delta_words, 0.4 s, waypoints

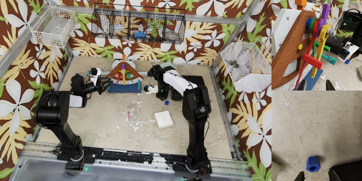R 197 813 517, 19 98 3, 26 -8 96, 36. L -133 702 554, 88 4 48, 48 -20 -86, 29. Camera 876, 2 82 57, 100 -3 0

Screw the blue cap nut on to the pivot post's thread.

R right 17 up 1 near 10 tipnear 6 ccw 3 tipright 4 open 1 L right 0 tipaway 0 open 1
